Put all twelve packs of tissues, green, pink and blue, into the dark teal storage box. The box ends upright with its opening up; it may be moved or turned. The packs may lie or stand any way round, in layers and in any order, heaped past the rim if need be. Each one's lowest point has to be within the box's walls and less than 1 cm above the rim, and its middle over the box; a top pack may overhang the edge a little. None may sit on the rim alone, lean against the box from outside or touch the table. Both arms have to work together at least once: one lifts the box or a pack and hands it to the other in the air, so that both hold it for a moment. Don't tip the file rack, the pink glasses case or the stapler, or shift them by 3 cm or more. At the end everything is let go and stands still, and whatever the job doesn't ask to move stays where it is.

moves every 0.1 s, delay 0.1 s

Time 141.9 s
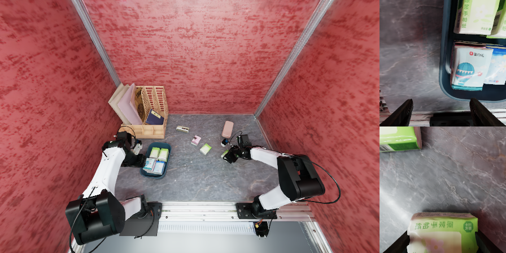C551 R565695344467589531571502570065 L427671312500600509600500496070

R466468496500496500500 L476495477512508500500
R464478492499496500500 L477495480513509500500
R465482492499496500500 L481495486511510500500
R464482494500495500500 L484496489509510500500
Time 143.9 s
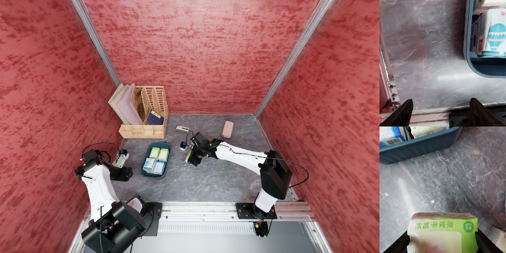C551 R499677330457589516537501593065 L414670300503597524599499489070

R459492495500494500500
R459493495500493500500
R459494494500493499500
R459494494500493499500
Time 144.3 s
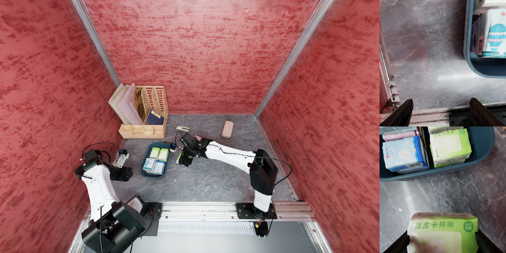C551 R485675328455588512529501596065 L414670300503597524599499489070

R460494493500493499500
R461494493500493499500
R461495493500492499500
R464496493500493498500
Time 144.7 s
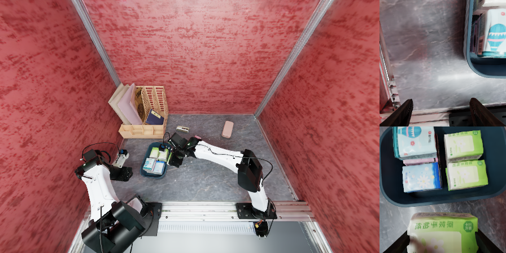C551 R471672325453588509522501598065 L414670300503597524599499489070

R475499495499494498500
R481501495499495498500
R485501496499496498500
R484500497500496498500
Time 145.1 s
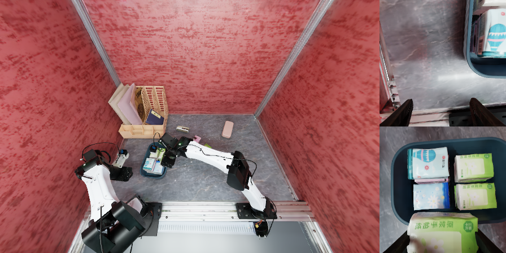C551 R462671323453588507517501599065 L414670300503597524599499489070

R484500496500496499500
R489502496500497498500
R492503497500498498500
R493503499
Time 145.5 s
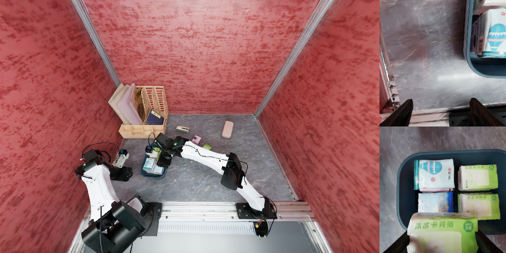C551 R457670322453588505514502599065 L414670300503597524599499489070

R492502500
R491502500
R491502500500498499500
R494503500
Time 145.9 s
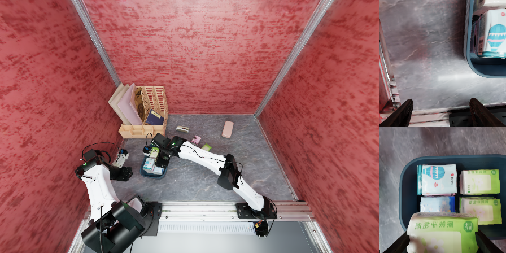C551 R454669321453588505513501599065 L414670301503597524599499489070

R497505500
R500505500
R500504500
R498503501
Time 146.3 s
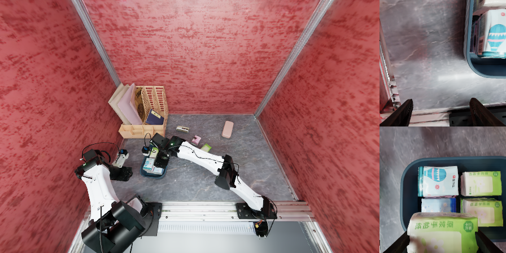C551 R453670321455589504513502599065 L414670301503597524599499489070

R497503502
R498503502
R499502501
hold
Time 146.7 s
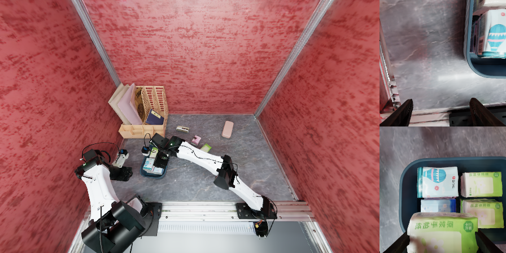C551 R453670321455589504513502599065 L414670301503597524599499489070

hold
hold
R496502496
R491503492
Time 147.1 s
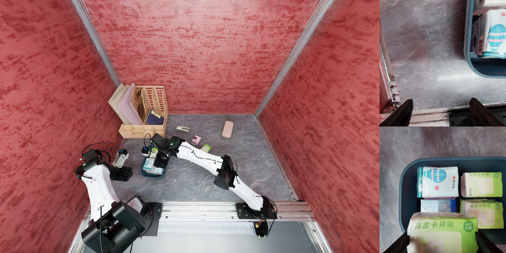C551 R453670321455589504512501599065 L414670301503597524599499489070

R492512492
R495521494
R499527497
R498515502501501503500
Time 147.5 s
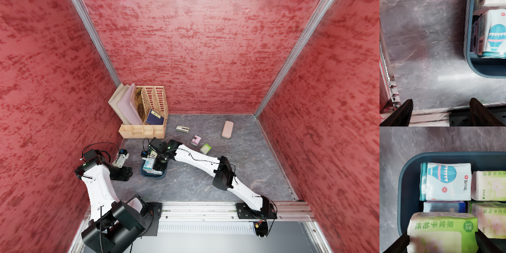C551 R452679318459591501510503599065 L414670301503597524599499489070

R491495506504502508500
R493490505503502508500
R495490504502502506500
R496490503502502504500
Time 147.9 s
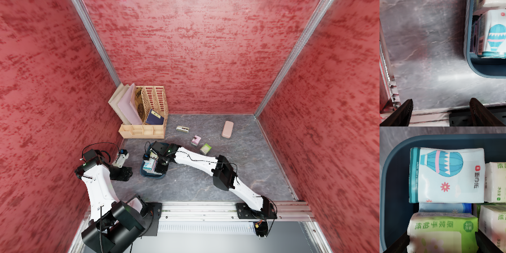C551 R452685318457590502510502599065 L414670301503597524599499489070

R498491503501502503525
R499491502501502503525
R499491502501502503515
R499490502501502503500
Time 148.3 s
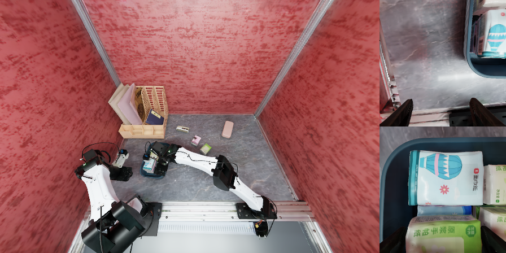C551 R451685318457590502510502599089 L414670301503597524599499489070

R498487503501502503500
R498486502501501503500
R498471502501501503500
R498458502501501503500
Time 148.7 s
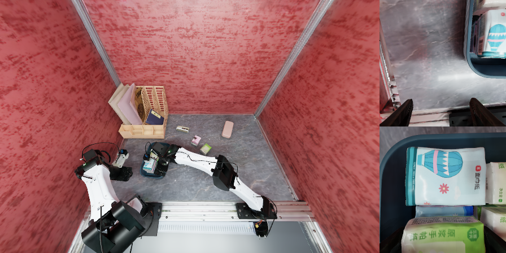C551 R451686318456590503511502599089 L414670301503597524599499489070

R504447499
R513450496500501499500
R531473488498502494500
R541487484498502492500
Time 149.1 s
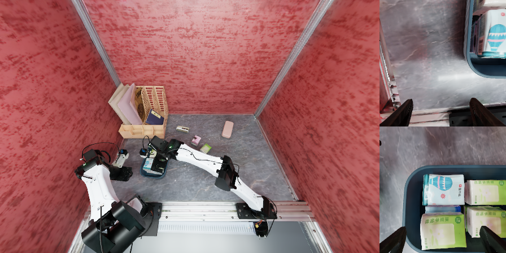C551 R450670319451587505511501599089 L414670301503597524599499489070

R547497481498503491500 L512500505500501500500
R540496483500502495500 L524500510500502500500
R534497485501502497500 L535500515501503500500
R532500485500502497500 L537501514501502500500
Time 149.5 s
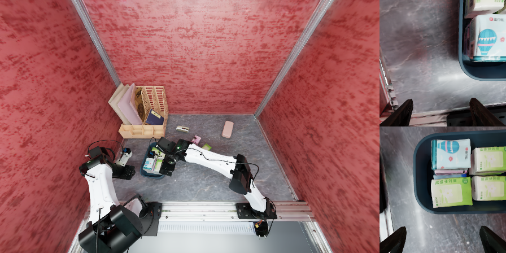C551 R466668313460591504514502599089 L419670303504597524599500484070

R532501485500502497500 L537504513500500499500
R533502484500503497500 L535507512498499499500
R534502484501503497500 L534508513498499499500
R534502484501502497500 L534508514498499500500
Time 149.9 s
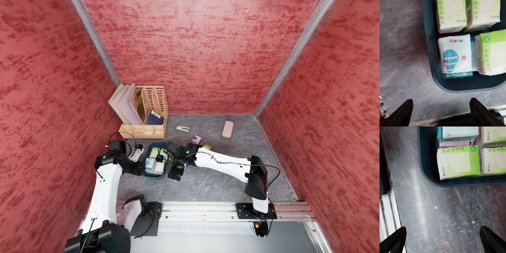C551 R478668307464593504517502599089 L432669309506597525597500476070

R534502484501502497500 L533508515499499500500
R535503484500502496500 L533506517500499500500
R536504484500503496500 L532505519501499501500
R536505484500503495500 L533503521502499501500
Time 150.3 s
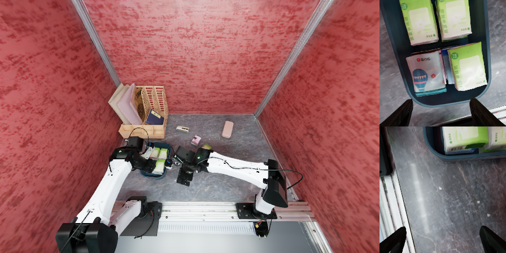C551 R490668302467594505519502598089 L445671312508597521595499469070

R537506484499503495500 L533501523503500501500
R537506484499503495500 L533500524503500500500
R539507483499503494500 L534501524503501500500
R539507482499502494500 L534501524503501500500
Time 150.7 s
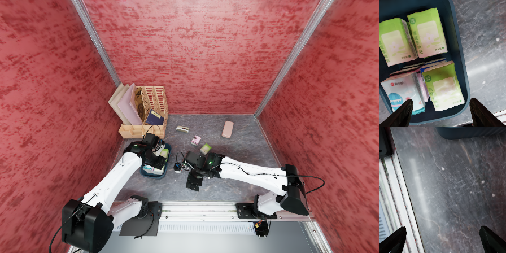C551 R502668297469595505522502598089 L457672318509598520593499464070

R540507482499502493500 L535502523503502500500
R542508482499502492500 L535502524503502500500
R542508482498502491500 L535503523503503500500
R542509482498502491500 L536503523503503500500
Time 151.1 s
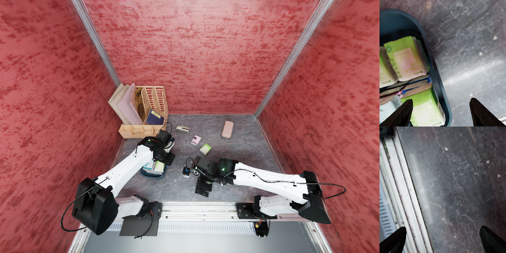C551 R513668291471596506524501597089 L470674323510598519591499459070

R537509484498502492500 L536503522503503500500
R534509486498501493500 L536503523503504500500
R523508491499501494500 L536504523503504501500
R515507494499501494500 L536505522502504501500
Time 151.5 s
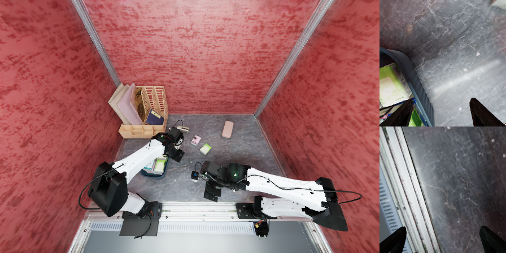C551 R523668287473596506525501597089 L482675329512597520588499453070

R508507497499500494500 L536506521502504501500
R507508497498500494500 L535507521502504500500
R507507498498500494500 L535507520502505500500
R507507498498500494500 L535508520501505501500
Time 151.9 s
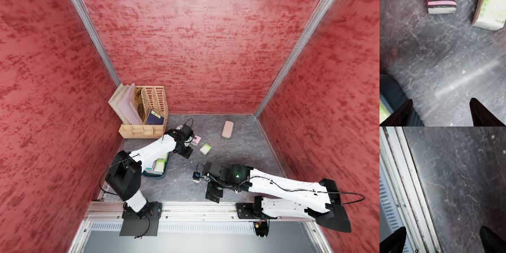C551 R524668286474596506526501597089 L495677335513597519585499448070

R506507498499500495500 L536508520501505501500
R504505499499500496500 L536509519501506501500
R502502499 L534510517500506502500
R501501500 L533511516500506502500
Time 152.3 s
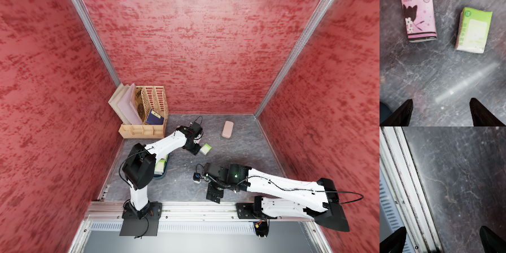C551 R526670286478597505526501597089 L508678342516597520582499443070

R499500500 L532512515499506503500
R498499500 L528513512499506503500
R498499501 L519511508499505503500
R498499501 L514511505498504504500
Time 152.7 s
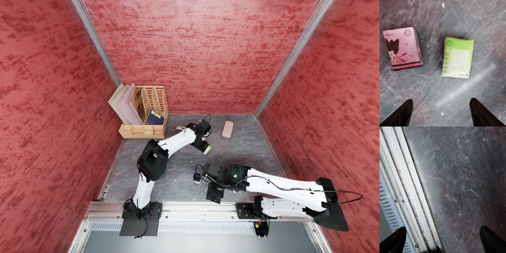C551 R526671285479598504526501597089 L520680348517596520579499439070

R498498500 L511510505498504504500
R498498501 L512510505499504503500
R498498501 L509511502498503503500
R498498501 L505511500498503504500
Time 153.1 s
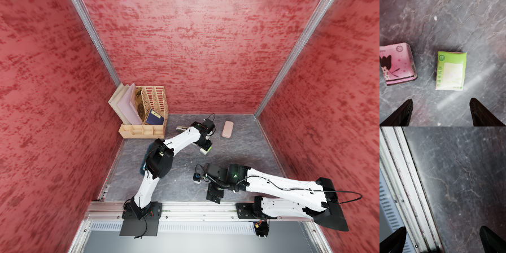C551 R526671285479598504526501597089 L525681351518596520578499437070

R498499500 L504509501498502503500
R499499500 L503509501499502503500
L504510501499502503500
L505510501499502503500
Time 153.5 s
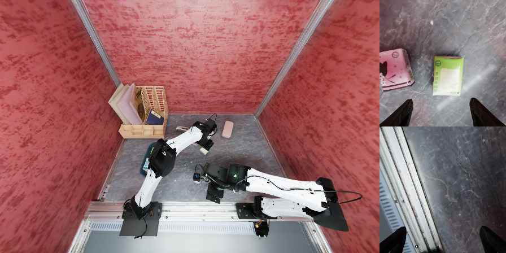C551 R526670285479598504526501597089 L528682352518596520577499436070

L505511501499502503500
L502510500498502503500
L499509500498501503500
L497508499499501503500
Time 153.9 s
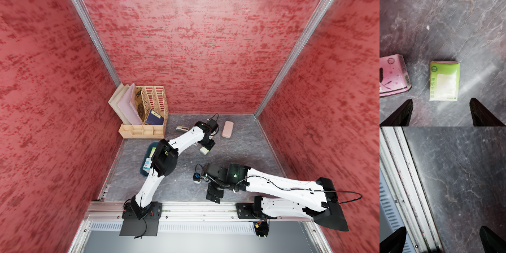C551 R526670285479598504526501597089 L530683352518596519576499436070

L496508498499501503500
L496509498499501503500
L496509498499501503500
L496509498499501503500
L496508498499501503500
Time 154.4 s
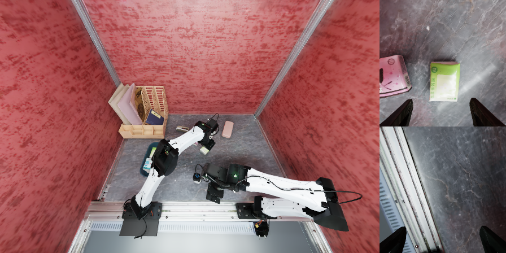C551 R526670285479598504526501597089 L530683353518597519576499435070

L497508498499501503500
L497506498
L498503498
L499501499
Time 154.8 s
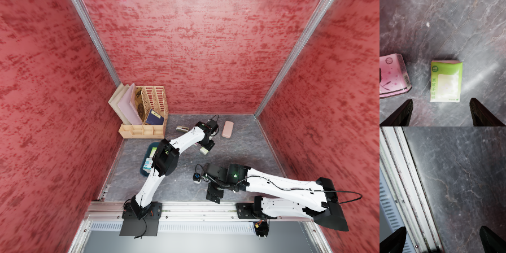C551 R526670285479598504526501597089 L530685352515597518576500435070

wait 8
L506500500500502499500
L511501500500504499500
L512510501500503499500
L511518503
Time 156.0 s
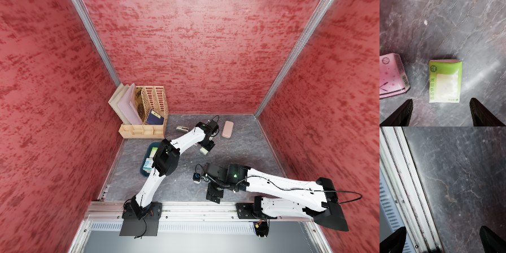C551 R526670285479598504526501597089 L530686352515597518575501433070

L508525504
L507529506
L506529506
L507525507
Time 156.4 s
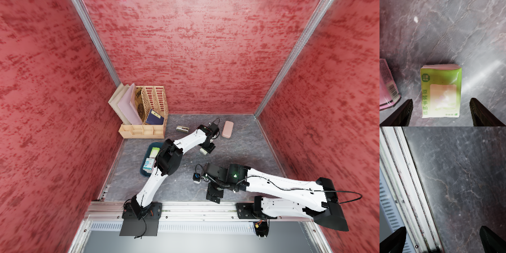C551 R526670285479598504526501597089 L531693352514598517574501433070

L507515507501501497495
L506507506502501497495
L504503505501500497494
L503502504501500497494
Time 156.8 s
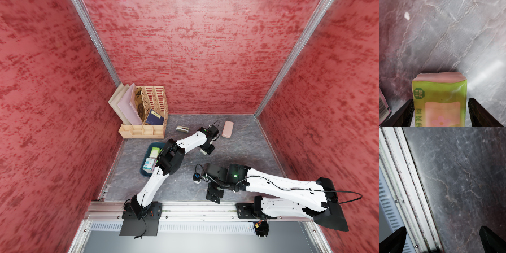C551 R526670285479598504526501597089 L532698352514598517573501432065

L503500503500500498494
L502500503500500498494
L502500503500500498494
L503500503500500498494
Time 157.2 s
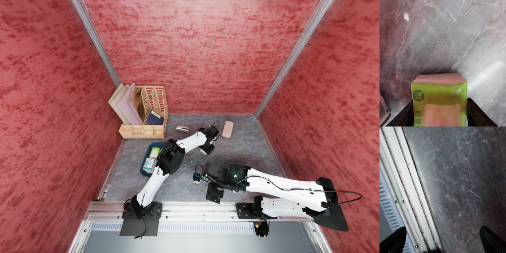C551 R526670285479598504526501597089 L532699352514597517573501432057

L503500502500500498494
L502500501500500499494
L500486500500500499494
L498472499500500499494
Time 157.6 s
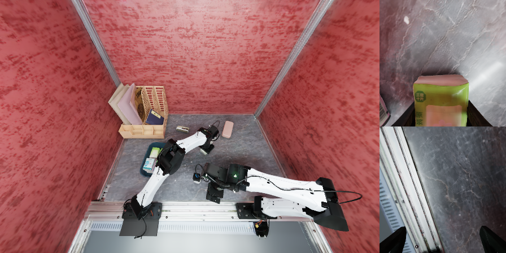C551 R526670285479598504526501597089 L533699353515597518573501432049

L487464498500498500494
L477458497501496499494
L465458495501493499494
L458457495502490499495
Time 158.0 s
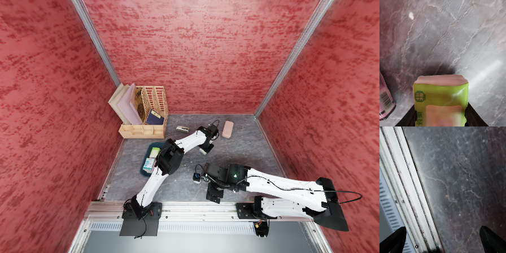C551 R526670285479598504526501597089 L530695352514598516574501433044

L457461496502488498495
L458467495502487498507
L459473495502487498500
L459475495503486498500
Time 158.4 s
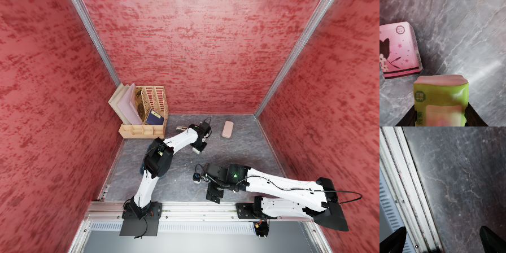C551 R526670285479598504526501597089 L517687349512598516580500440044

L459475497504486498500
L458475498504486498500
L458475499505486498500
L457477498505486498500
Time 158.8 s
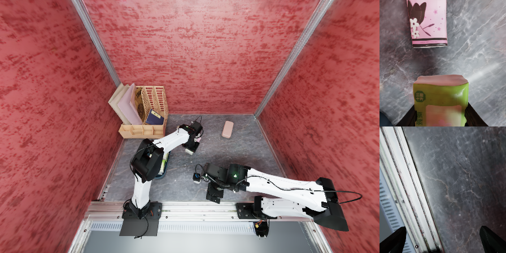C551 R526670285479598504526501597089 L504684347510598517586499450044

L456478497505486499500
L457479497505486499500
L457479497505486500500
L456480496504486500500
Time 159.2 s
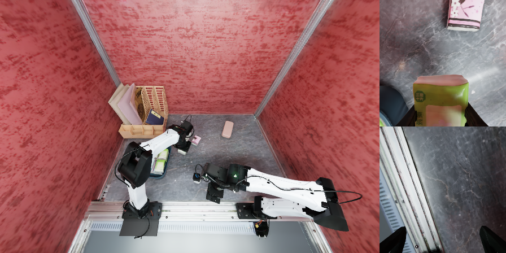C551 R526670285479598504526501597089 L492681345509598518592499461044

L455481496504486500500
L454482494503486500500
L454482493503486501500
L457483492503487501500
